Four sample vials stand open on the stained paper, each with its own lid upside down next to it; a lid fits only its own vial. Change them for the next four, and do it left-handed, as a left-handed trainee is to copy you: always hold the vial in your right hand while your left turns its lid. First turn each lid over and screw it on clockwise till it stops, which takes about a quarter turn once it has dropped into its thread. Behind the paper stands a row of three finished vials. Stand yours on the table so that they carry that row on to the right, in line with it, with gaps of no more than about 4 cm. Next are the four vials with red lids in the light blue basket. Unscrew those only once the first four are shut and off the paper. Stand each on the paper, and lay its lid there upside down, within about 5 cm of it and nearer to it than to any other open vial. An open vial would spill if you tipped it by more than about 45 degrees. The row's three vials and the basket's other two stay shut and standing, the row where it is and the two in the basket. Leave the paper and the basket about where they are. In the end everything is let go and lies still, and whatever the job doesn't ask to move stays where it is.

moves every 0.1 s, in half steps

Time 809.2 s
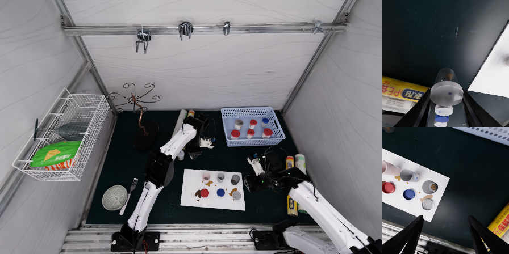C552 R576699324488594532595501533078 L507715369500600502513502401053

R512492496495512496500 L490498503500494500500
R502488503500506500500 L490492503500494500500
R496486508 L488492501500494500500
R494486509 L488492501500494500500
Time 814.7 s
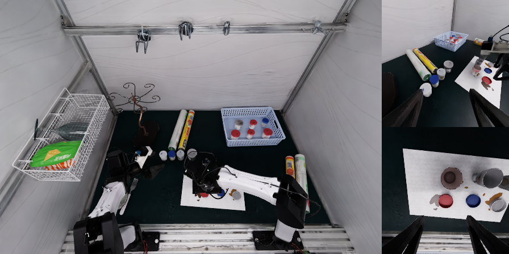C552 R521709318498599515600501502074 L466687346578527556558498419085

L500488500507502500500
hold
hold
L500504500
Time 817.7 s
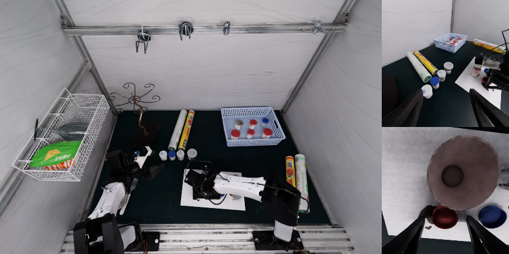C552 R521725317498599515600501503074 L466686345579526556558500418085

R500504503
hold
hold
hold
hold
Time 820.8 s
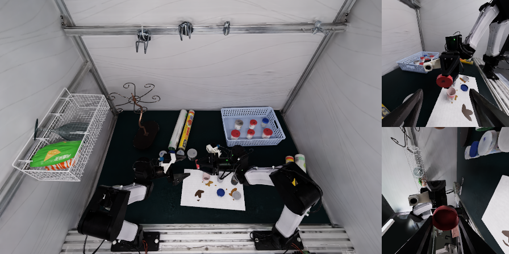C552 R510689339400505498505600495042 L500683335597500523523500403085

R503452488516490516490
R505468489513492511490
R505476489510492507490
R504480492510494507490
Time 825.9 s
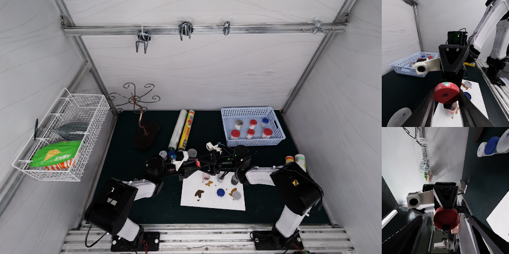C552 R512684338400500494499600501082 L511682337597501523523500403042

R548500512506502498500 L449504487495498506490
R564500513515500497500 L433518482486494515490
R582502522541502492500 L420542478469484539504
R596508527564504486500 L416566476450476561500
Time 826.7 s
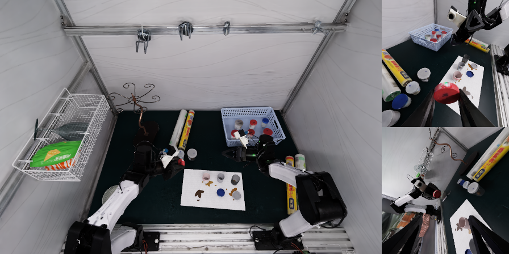C552 R543684352401511513516582556082 L491686339580546539549489413042

R610518539615504472500 L354636455397442624490
R611514538616502473500 L351634447397444624490
R606508537616502473500 L360632438403450612504
R601506538613500475500 L370618439411454603500
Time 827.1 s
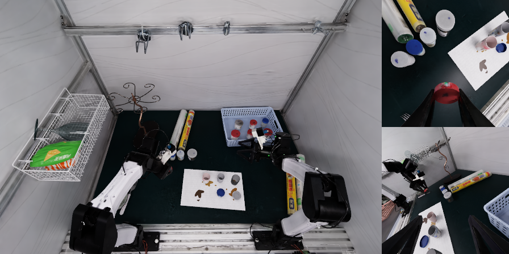C552 R563684361405514529533535588082 L474702337532592522576489436042

R574512528588498481500 L397602449434462579490
R551510520567496487500 L423590462454472560490
R521502509541492492500 L452584471474482536504
R504496502525490497500 L470582479484490522500
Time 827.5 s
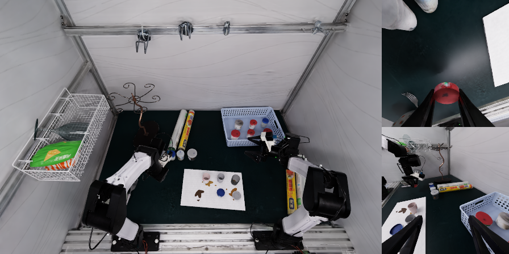C552 R572686364408512536536501593082 L464715334505600504585498448042

R496498501511490502500 L483576480489496513490
R494500499502492503500 L491566487493498507490
R494504499499492506500 L494548492496498505504
R494504499496492505500 L497536492496498505500
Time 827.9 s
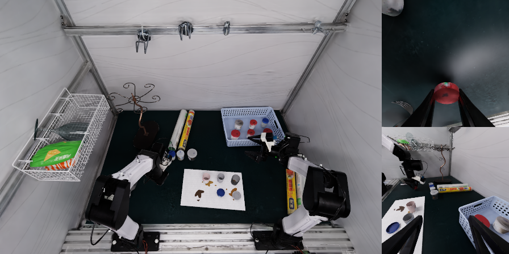C552 R572685364407511535535497594082 L463722333502600503586500449042

R497502500496494505500 L496528491494498505490
L495524486492498506490
L494522482489500505504
L495522479489500505500
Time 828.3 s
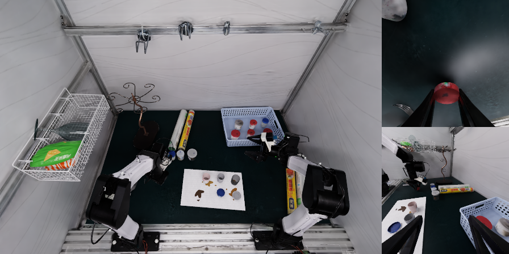C552 R572685364406510533533498595082 L463723334502600505586500449042

L495520479489500505490
L495520479489500505490
L496518481491500504504
L496512484492500503500
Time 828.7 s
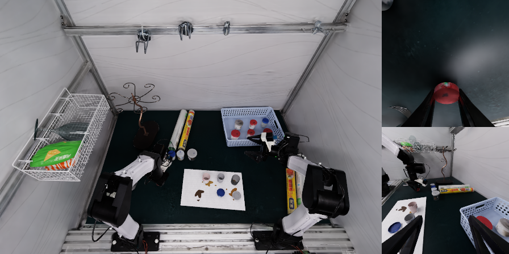C552 R572685364406510532532498595082 L463725332501600501586500449042

L496504491497498502490
L496500495
L499500496498500501504
hold
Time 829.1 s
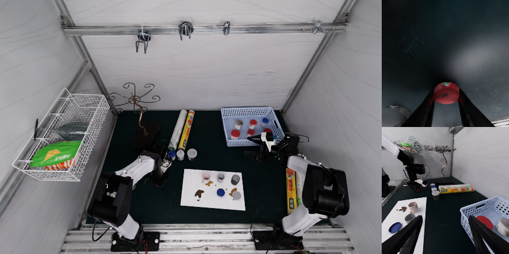C552 R572685364406510532532499595082 L462726332500600501586500449042

L500500497498500501490
hold
L500502500500500500504
L500504500
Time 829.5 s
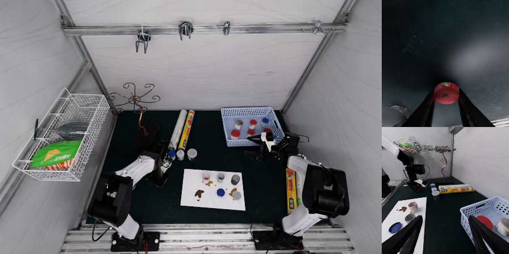C552 R572685364406510532532499595082 L462726331500600500586500449042

L501504502500500500528
L500504503500500500528
L501502504502500499518
L501502504
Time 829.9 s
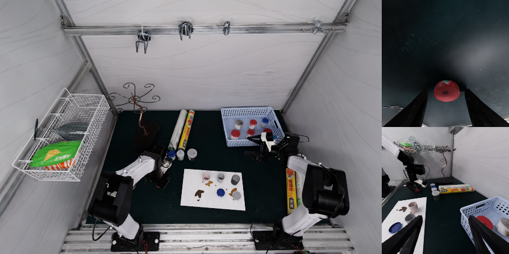C552 R572685364406510532532499595082 L462726331500600499586500449069

L501500504
hold
L501486504
L500474503
L501450502
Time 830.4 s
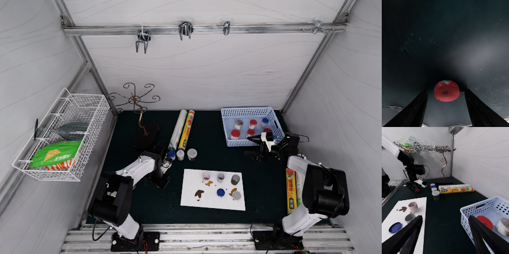C552 R572685364406510532532499595082 L462726330499600498586500449069

L501426504
L509406509
L513400505
L543416498503502498500
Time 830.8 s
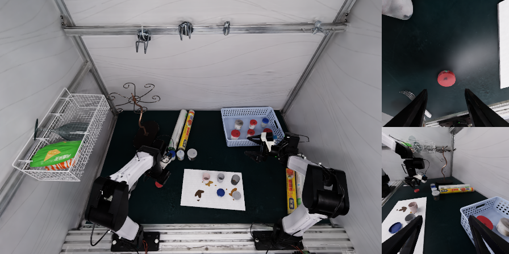C552 R572685364406510532532499595082 L464715333500600501586500449069

L570432494502502496500
L606452493505502494500
L626462498507500493500
L640474503509498491500
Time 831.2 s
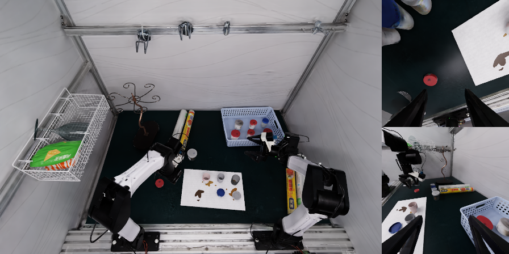C552 R572685364406510533533499595082 L481708332502600504582500443069

L645478509509494491500
L644478515510492490500
L644474519513492491500
L640474520513492491500
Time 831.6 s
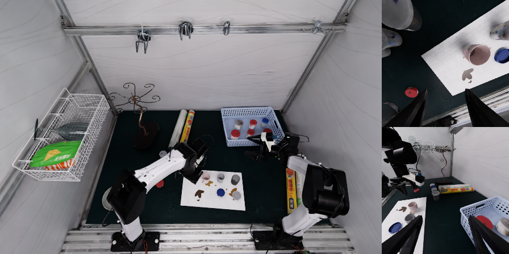C552 R572685364406510533533499595082 L505706332506600508581499441069

L637474520513494491500
L604478514510494493500
L573482512509494496500
L531486509506492498500
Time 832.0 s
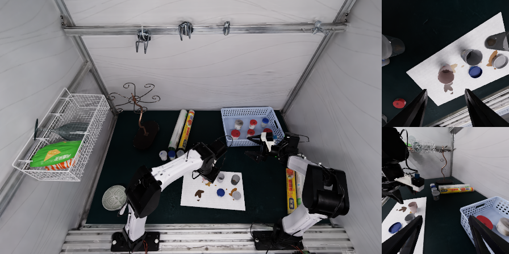C552 R572685364406510533533499595082 L522705333510599512581499441069

L513488511504494499500
L504490509503494500500
L504490509
L504490509
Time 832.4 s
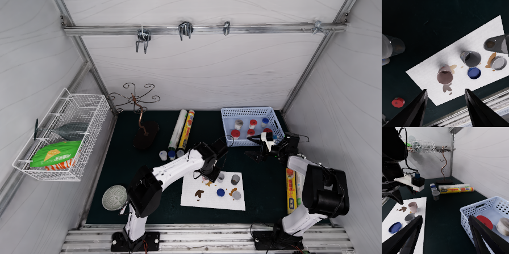C552 R572685364406510533533499595082 L523704333510599512582499443069

L504490509
L503492508
L504496505
hold
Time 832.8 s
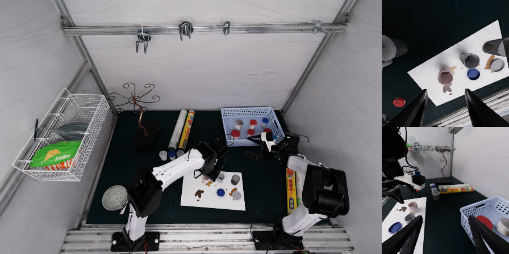C552 R572685364406510533533499595082 L523703334510599514582500443069

hold
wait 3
L500516500
L500532503
L497554502
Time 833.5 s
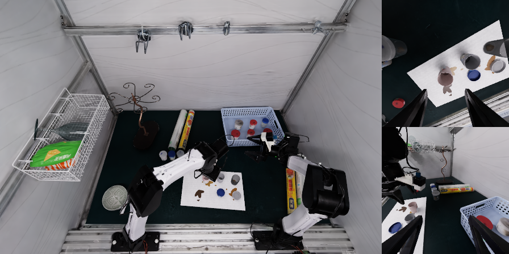C552 R572685364406510533533499595082 L523705334510599514583500444069

L494572502
L495570504
L499558506
L500540507
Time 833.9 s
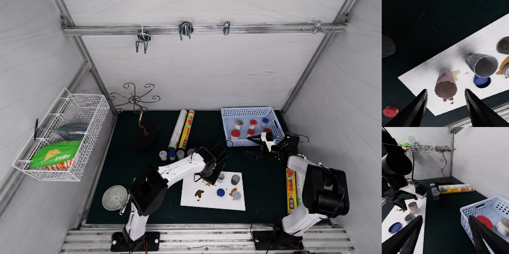C552 R572685364406510533533499595082 L523714334508599513583500444069

L499528506
L498520504
L496518501
L493516500
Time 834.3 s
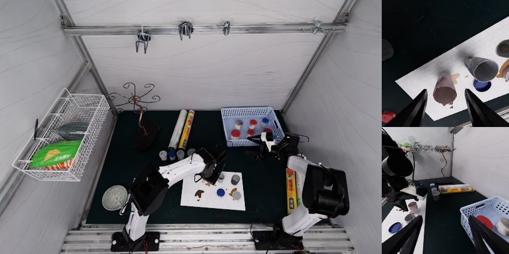C552 R572685364406510533533499594082 L524715335510598514583500444069

L492518499
L490518497
L490518497
L490514497
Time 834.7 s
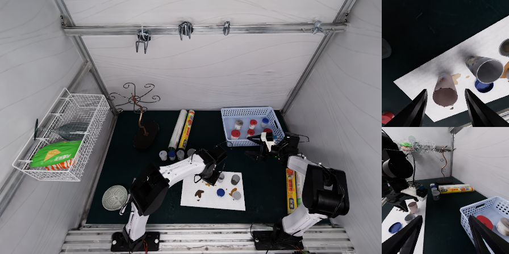C552 R572685364406510533533499594082 L523717334509599514583500444069

L494506499
hold
hold
hold
